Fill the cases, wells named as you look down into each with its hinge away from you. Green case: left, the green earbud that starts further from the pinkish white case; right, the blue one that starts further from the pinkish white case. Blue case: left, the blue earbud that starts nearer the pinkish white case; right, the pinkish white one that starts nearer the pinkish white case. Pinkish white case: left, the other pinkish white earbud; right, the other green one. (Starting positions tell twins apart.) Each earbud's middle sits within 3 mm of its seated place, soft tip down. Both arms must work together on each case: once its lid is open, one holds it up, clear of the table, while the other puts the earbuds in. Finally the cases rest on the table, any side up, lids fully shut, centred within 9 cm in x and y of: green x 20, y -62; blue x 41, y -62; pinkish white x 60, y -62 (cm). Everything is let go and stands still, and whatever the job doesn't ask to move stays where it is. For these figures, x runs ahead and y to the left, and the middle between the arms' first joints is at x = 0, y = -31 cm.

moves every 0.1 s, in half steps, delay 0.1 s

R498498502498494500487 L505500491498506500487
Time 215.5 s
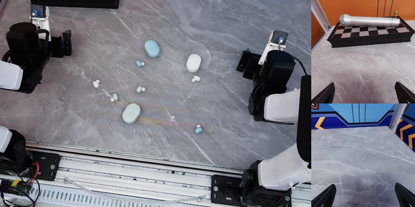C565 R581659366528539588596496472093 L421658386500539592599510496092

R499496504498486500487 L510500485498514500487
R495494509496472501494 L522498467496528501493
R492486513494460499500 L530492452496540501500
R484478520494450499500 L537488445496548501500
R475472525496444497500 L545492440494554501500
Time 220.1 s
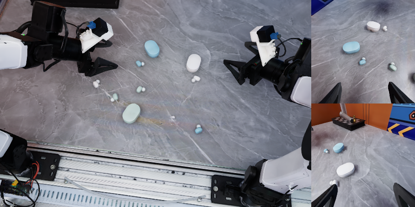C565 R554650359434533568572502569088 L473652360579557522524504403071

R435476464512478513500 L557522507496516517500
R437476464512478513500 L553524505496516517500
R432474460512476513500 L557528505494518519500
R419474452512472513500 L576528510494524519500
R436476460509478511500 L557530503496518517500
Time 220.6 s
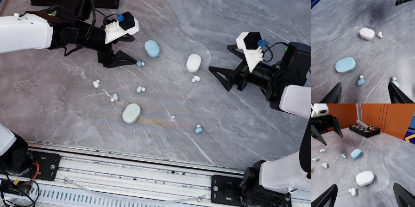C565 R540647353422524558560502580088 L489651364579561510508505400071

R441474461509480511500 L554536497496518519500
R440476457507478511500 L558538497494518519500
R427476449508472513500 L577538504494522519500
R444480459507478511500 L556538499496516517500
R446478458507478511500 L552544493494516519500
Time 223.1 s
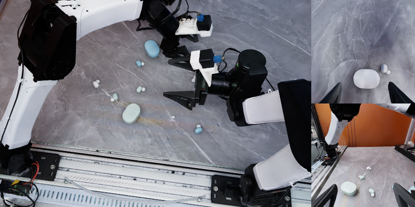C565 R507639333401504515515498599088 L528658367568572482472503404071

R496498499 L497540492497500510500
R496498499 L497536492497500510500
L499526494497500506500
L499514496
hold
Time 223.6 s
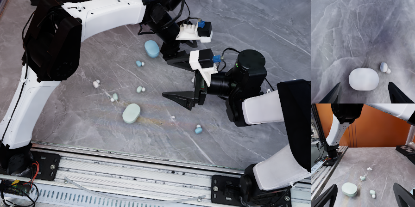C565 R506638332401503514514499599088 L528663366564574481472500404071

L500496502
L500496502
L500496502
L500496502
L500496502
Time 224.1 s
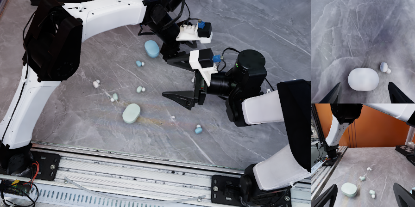C565 R506638333401504515514499599088 L528663366564575481472500404071

L500496502
L500496502
L500496500
hold
L506504499500502500500
L512510500500504500500
L514518500
L512526496
L509532491
L511530493500504500500
L511526495
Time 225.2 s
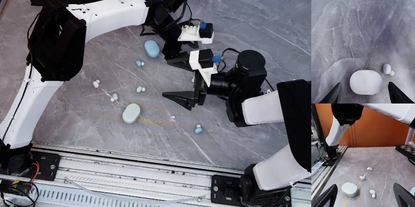C565 R506638333401504514514499599088 L530665366564574481471500404071

L509526495
L507528495
L505526493
L501526492
L501524492
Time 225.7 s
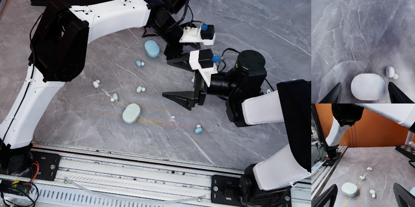C565 R506638333401504514514499599088 L531666367565574482470502404071

L501522492
L499524492
L499520492
L497514492
L499506496
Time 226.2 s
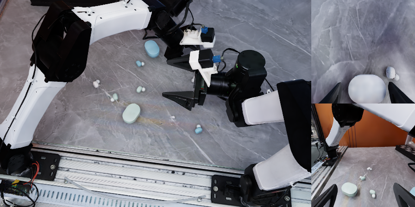C565 R506638333401504514514499599088 L531669366564574480470501405071

hold
hold
hold
L500498500500502500482
L500498500500502500482
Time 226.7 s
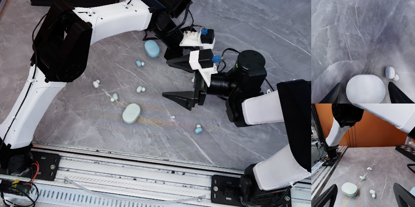C565 R506638333401504514514499599088 L531669366564574480470501405062

L500498500500500500490
L500498500498500500495
L500498500498500500495
L500498500498500500495
L498484500498500500505
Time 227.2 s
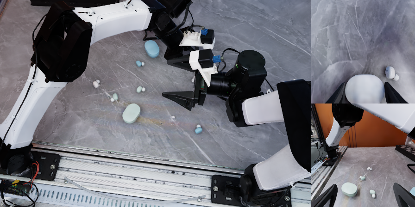C565 R506638333401504514514499599088 L531669366564574480469501405058

L496472501
L480448501
L464428501501498496500
L466428498
L449410498503496492500
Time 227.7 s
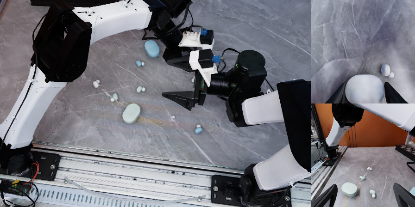C565 R506638333401504514514499599088 L528669363561576477469497405058

L437396500504494487500
L427396497504494485500
L427392493506494483500
L432394488508494481500
L433400482506494481500
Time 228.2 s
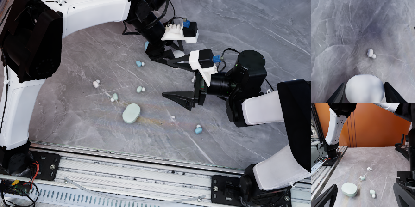C565 R506638333401504514514499599088 L514658361563575479473496404058

L436404476506494481500
L436406472506494481500
L437408468506494481500
L442412459505492479500
L445414451505492477500
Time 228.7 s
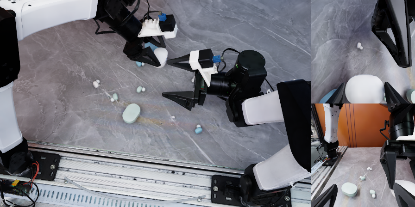C565 R506638333401504514514499599088 L501646355568571482477497403058

L449422446505492479500
L464428438503490477500
L477436432503488477500
L487446431501488478500
R492500501 L504452439501490480500
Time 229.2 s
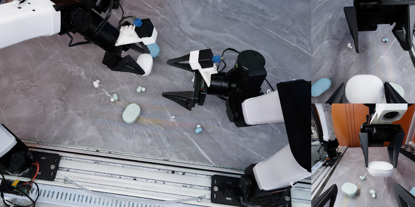C565 R506638333401504514514499599088 L493639341574566486482498402058

R484500502 L516456452502492482500
R486500504 L517464472502492484500
R481500508 L509472489504492487500
R477500511 L502474500507492489500
R473498513 L501474504507494491500
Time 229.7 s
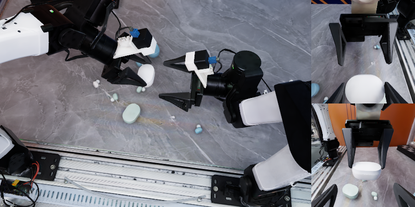C565 R504639332401504513513499599088 L495637334577562485484497401058

R478498517 L500474502507494493500
R482496520 L498474502507496493500
R482496518 L498474502509496493500
R482496518 L498476502509498493500
R480496517 L498486502505498495500
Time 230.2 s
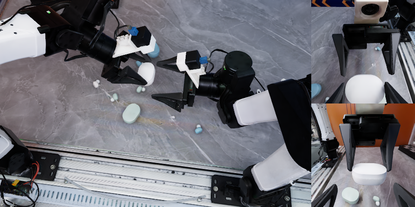C565 R499639332401505513513500599088 L495634334579560488486500401058

R486496518
R492496515 L500506502
R498494514 L500506500
R498494514
R498494512
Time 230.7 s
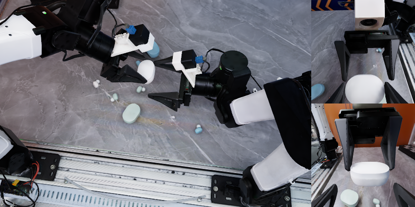C565 R498639332401505514514500599088 L495633335580559490486501401058

R498494512
R497496510
R499498506
hold
hold
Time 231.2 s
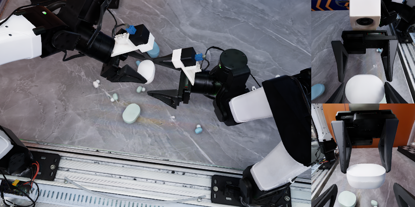C565 R497639334401504514514499599088 L495633335580559490486501401058

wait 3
R498500500
R494500501
R488498502500500502500
R482498502502500504500
R480496503
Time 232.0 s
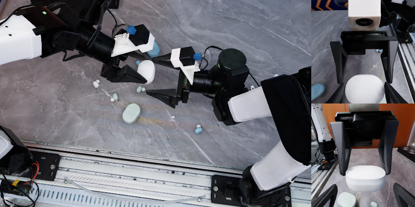C565 R496639334401503514514499599088 L495633335580559490486501401058

R478492505
R482490504
R487494506502502504500
R494498503
hold
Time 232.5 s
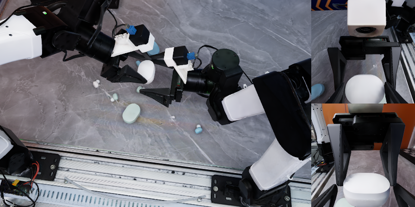C565 R493638335401502514514498599088 L495633335580559489486501401058

R500496500
hold
hold
hold
hold
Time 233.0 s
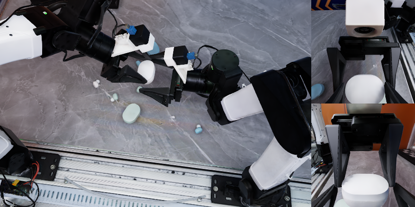C565 R492638335401501515515498599088 L495633335580559489486501401058

hold
R500502498500500498460
R500502498500500498460
R500502498500500498477
R500502500500502498488
